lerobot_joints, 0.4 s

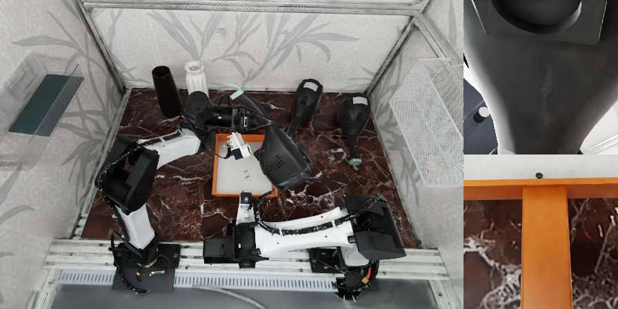R joints 92 102 69 -60 37 93, 89 5 85, 61 -1 -79, 0 -100 1, 28. L joints -30 103 66 63 71 114, 291 -48 328, -22 -97 14, 71 -26 -66, 45. Camera -128 41 832, 53 1 -85, 3 -100 0
{"right_j1.pos": 92.3, "right_j2.pos": 102.5, "right_j3.pos": 69.5, "right_j4.pos": -59.7, "right_j5.pos": 37.5, "right_j6.pos": 93.4, "right_grip.pos": 30, "left_j1.pos": -30.3, "left_j2.pos": 103.2, "left_j3.pos": 65.6, "left_j4.pos": 63.2, "left_j5.pos": 71.2, "left_j6.pos": 114.2, "left_grip.pos": 49}

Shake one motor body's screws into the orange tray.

{"right_j1.pos": 92.3, "right_j2.pos": 102.5, "right_j3.pos": 69.5, "right_j4.pos": -59.7, "right_j5.pos": 37.5, "right_j6.pos": 93.3, "right_grip.pos": 0, "left_j1.pos": -30.5, "left_j2.pos": 102.2, "left_j3.pos": 66.4, "left_j4.pos": 65.4, "left_j5.pos": 65.2, "left_j6.pos": 114.9, "left_grip.pos": 0}
